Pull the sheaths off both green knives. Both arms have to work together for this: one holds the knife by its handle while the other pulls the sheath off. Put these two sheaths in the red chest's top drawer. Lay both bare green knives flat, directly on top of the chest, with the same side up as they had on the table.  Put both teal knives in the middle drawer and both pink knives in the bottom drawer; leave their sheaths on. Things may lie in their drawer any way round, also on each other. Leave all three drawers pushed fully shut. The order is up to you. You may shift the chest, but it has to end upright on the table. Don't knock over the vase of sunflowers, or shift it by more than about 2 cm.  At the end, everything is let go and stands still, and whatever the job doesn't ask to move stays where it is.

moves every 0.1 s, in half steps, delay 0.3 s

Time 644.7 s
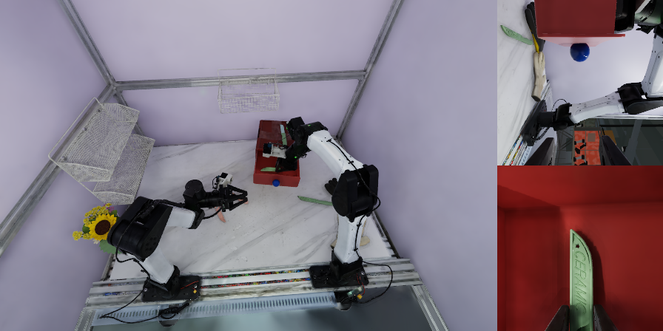C551 R524672381455589505515502599027 L493668347600500507500400502035

R500518498498502492500
R496498494496502500500
R492478490496500510500
R495448488497500522500
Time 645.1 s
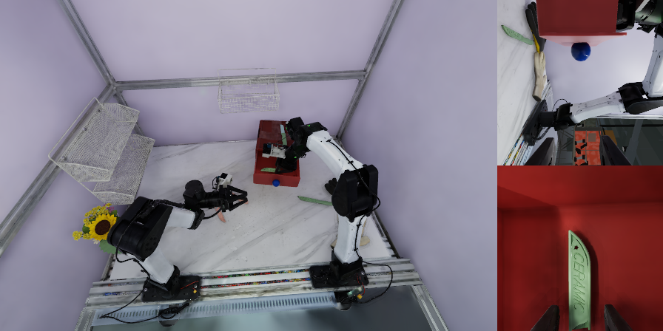C551 R523672382456590506515501599036 L493668347600500507500400501035

R495418488498498534500
R495410488500498534500
R509394488506500536500
R519388479508498538500
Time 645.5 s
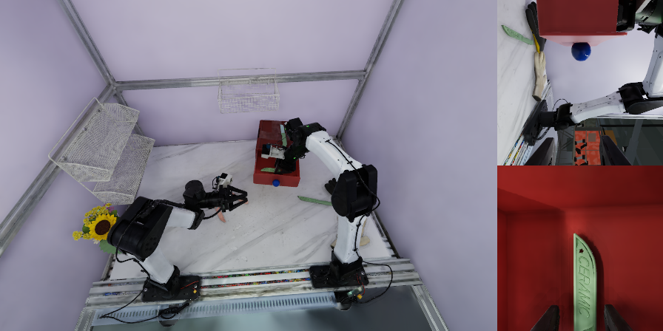C551 R522672380454589504515504599036 L493668347600500507500400501035

R523382475512496539500
R541384470514498537500
R554394467516498535500
R566404463516500533500
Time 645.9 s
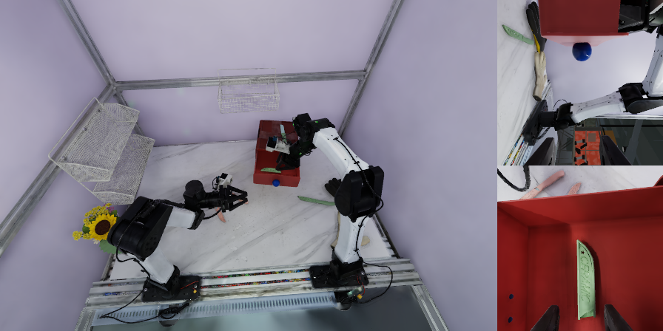C551 R524663380443582504517508598036 L493669347600500507500400502035

R550428464513498527500
R550458460509498520505
R554482461507498516505
R568494457507500514500
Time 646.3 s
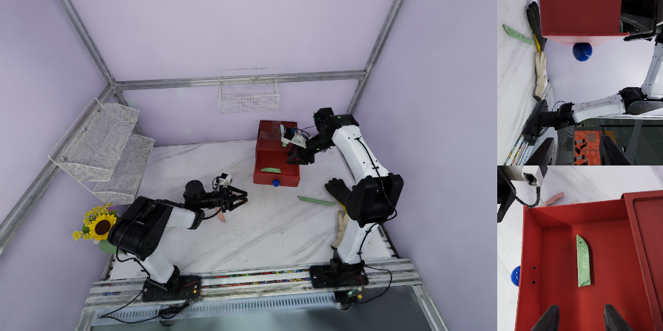C551 R534652379433573511520504598036 L493669347600500507500400502035

R558486467509500512500
R547498470512498509500
R537514470512494505500
R542532468510494502500
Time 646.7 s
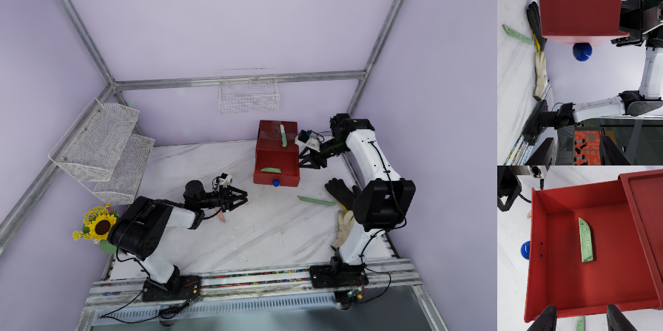C551 R545653375430570513523506597040 L493669347600500507500400502035

R533514480512496503500
R539516486514498501500
R541522484514496499500
R549540480510498496500
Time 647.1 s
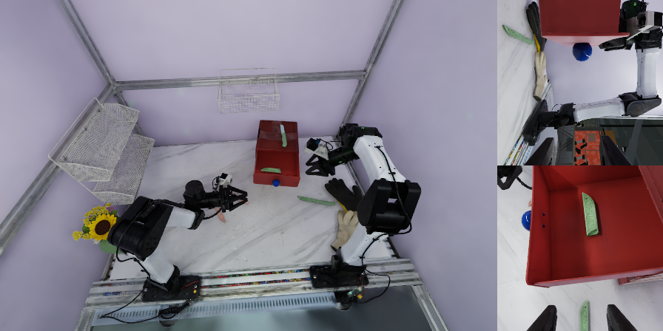C551 R552660371430570511523507597040 L493669347600500507500400502035

R541526484510498496500
R541530486512498495500
R545536486510496492500
R557552483508498492500
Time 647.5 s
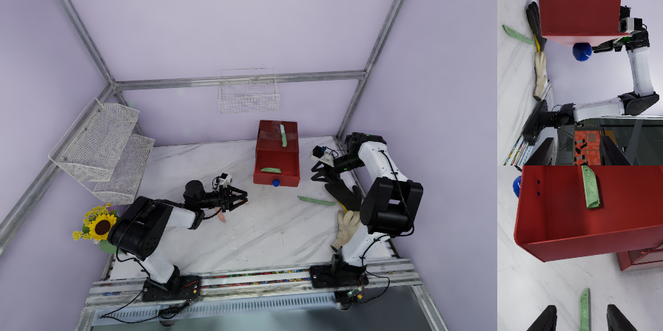C551 R559668369430570512524507597040 L493669347600500507500400502035

R545534488508498492500
R545542488506496492500
R547550488506496492500
R553562487502496492500
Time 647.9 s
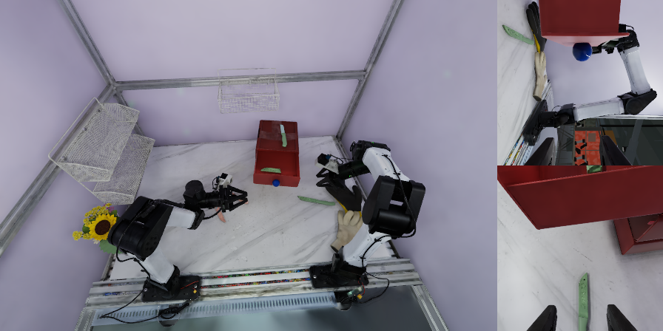C551 R565675367432572514524504597040 L493669347600500507500400502035

R559568483500498492500
R555564485502498492500
R549556484502498492500
R543546486502498494500
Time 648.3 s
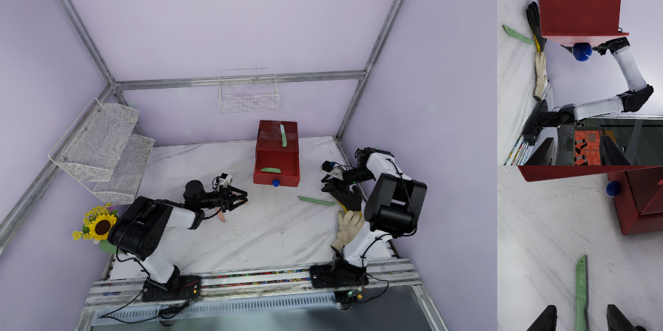C551 R572683366434574515524502597040 L493669347600500507500400502035

R535538488502498496505
R529530487500498498505
R523526487
R519520487
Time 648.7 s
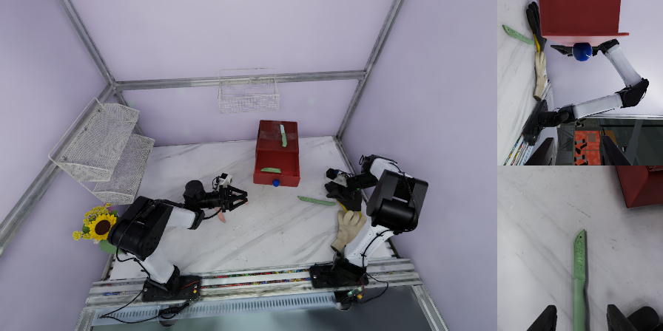C551 R579692364437576515525501597041 L493669347600500507500400502035

R515516487
R515514485498498500500
R515514487
R513516485
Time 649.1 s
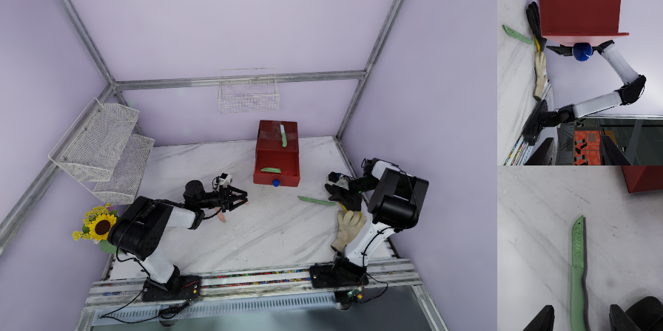C551 R583696364438577515524500597044 L493669347600500507500400502035

R511512484
R507508484
R505502488
R503500488
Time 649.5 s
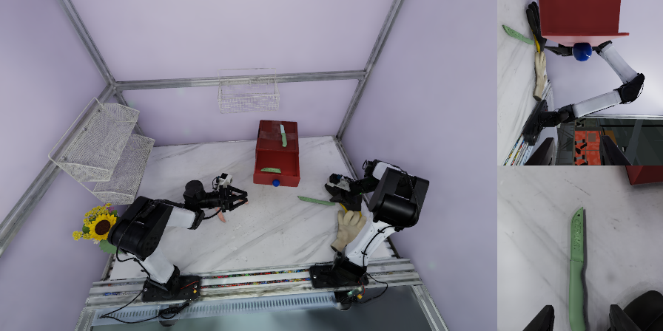C551 R585699364439577515524500597044 L493669347600500507500400502035

R503500488
R503500488
R501500488
R499500488
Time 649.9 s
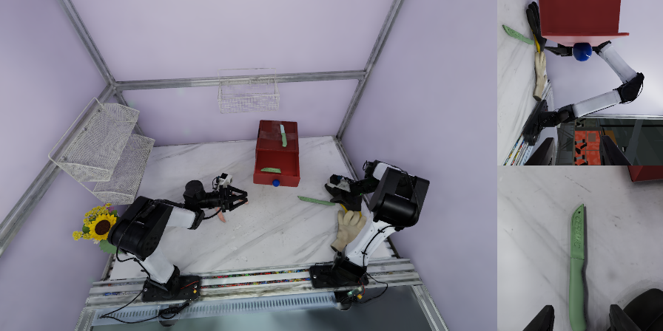C551 R585699363439578515524499597044 L493669347600500507500400502035

R496498490
R496498492
R498500496
hold
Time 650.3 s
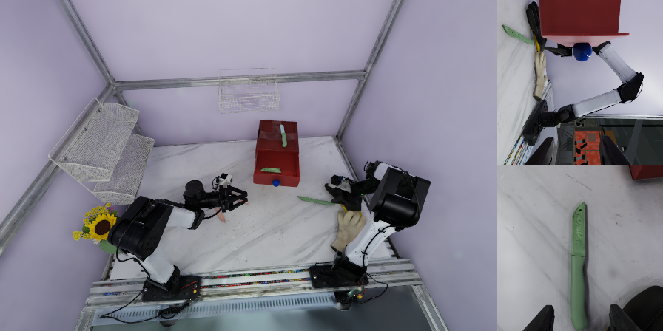C551 R586699363438577515524500597044 L493669347600500507500400502035

hold
hold
R500508506502502498500
R497516512504504496500
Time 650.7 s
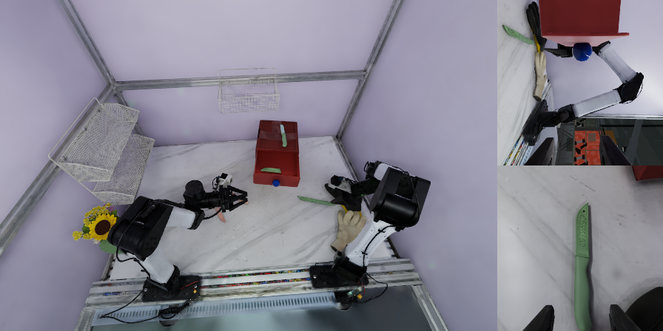C551 R585699362438577514523501597044 L493669347600500507500400502035

R493532518506504496500
R489542523506504494500
R487548523506504496500
R481550521506504496500
R485544519506502498500
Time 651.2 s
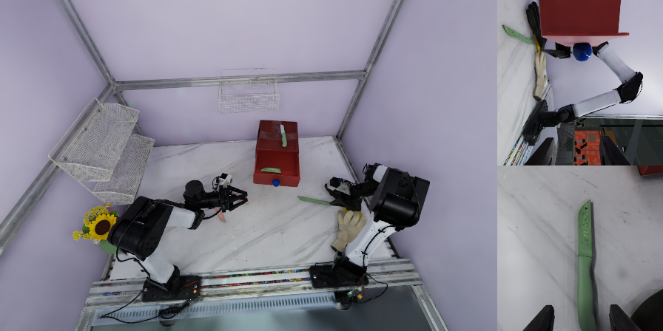C551 R585701361438577514524502597044 L493669347600500507500400502035

R491536518506502498500
R499526522506502498500
R499522518506502498500
R499518518506500498500
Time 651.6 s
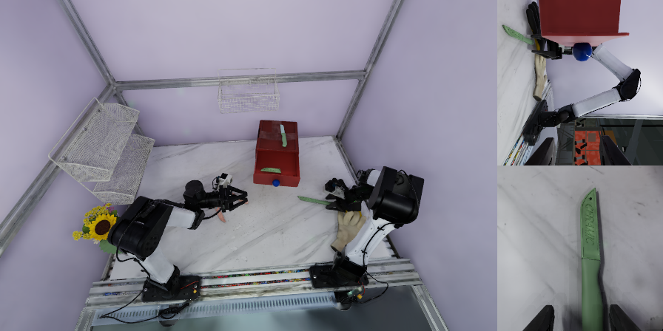C551 R582709360438577514526503597044 L493669347600500507500400502035

R499518514
R499520512
R500522510
R502520508
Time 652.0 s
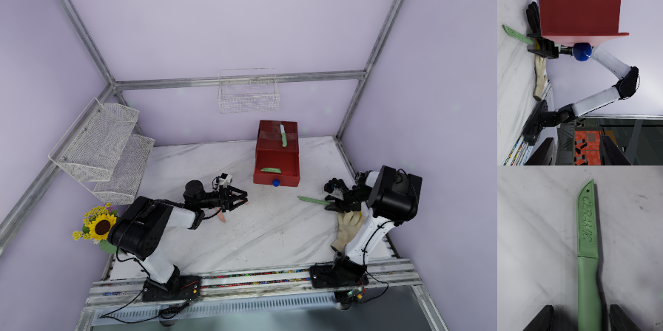C551 R582713361438577515526503596044 L493669347600500507500400502035

R502520508
R504520506500500496460
R504520506500500496460
R502520504498500494475
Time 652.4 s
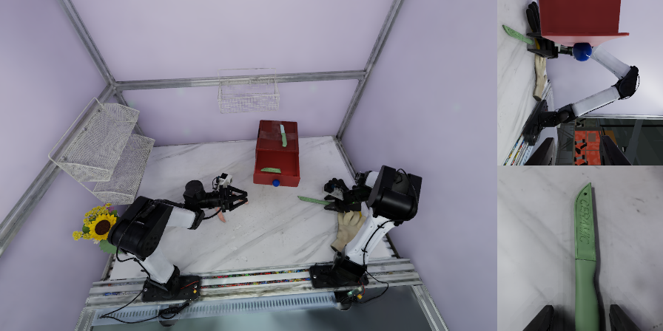C551 R582713362437576516526502596044 L493669347600500507500400502035

R504520502498500494484
R504520502498500494484
R504520502498498494484
R502506498496498496490
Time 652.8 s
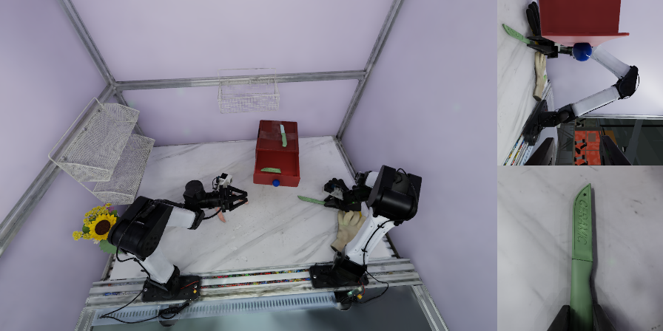C551 R582713362437576517527501596017 L493669347600500507500400502035

R498494492494498496490
R493466488492500498490
R487438485492500498490
R471410479494500496490
R457386482
R437380475506500496490
R422390460
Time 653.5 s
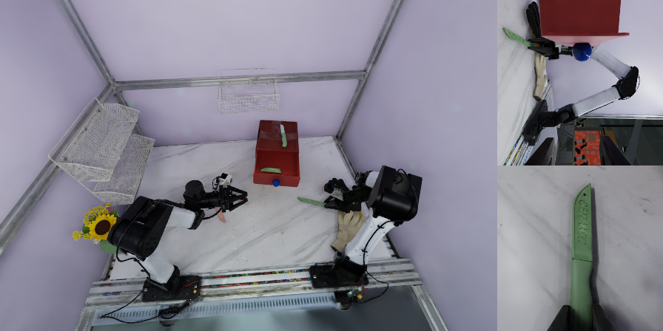C551 R581711359437576513527506596017 L493669347600500507500400502035

R409406444
R403412437496504504490
R399414441498504504490
R394412447
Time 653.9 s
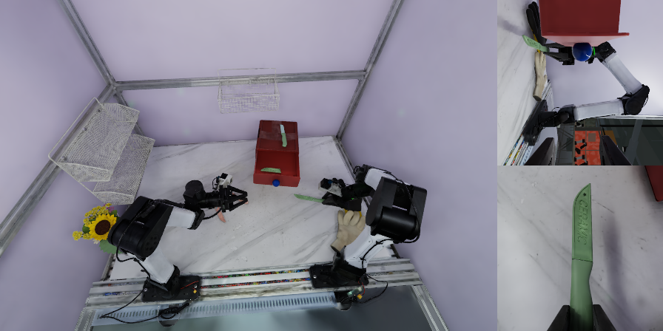C551 R572696355440578514525502597017 L493669347600500507500400502035

R400422461502506504490
R407432472502506504490
R417442480500508504490
R444458493502510502490
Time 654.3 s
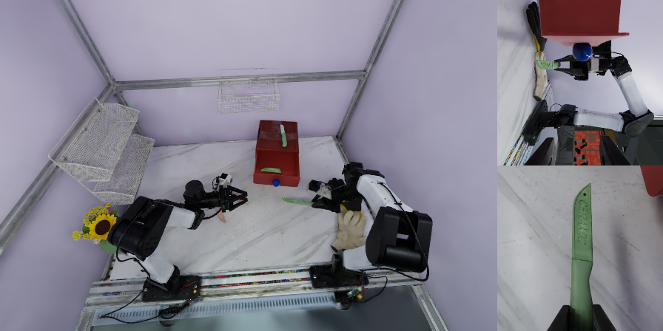C551 R556684346440579512522502598017 L493669347600500507500400502035

R444454501506510502490
R442450505510508504490
R434444507514504505490
R439440511516504507490
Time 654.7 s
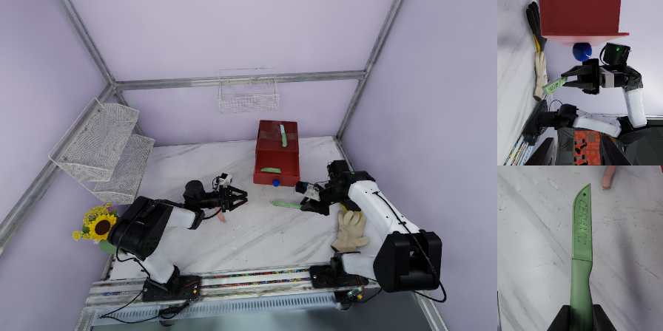C551 R544679340440580508521506598017 L493669347600500507500400502035

R459444522518506507490
R465444522520506509490
R467446520520504509490
R463446516520502509490
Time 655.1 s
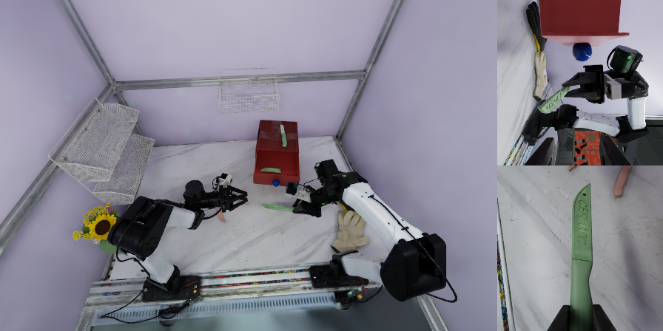C551 R536677337442581505520509598017 L493669347600500507500400502035

R463444518522500509490
R467444518521502511490
R469444521521502511490
R469444519521500511490
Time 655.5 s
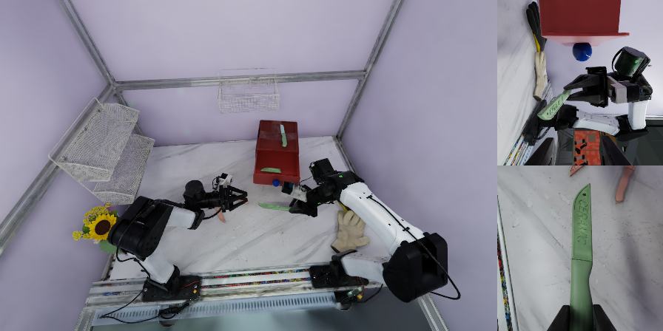C551 R533676336442582505521509597017 L493669347600500507500400502035

R467444518521500511490
R471446519521500513490
R477450521519500513490
R481450521519500513490
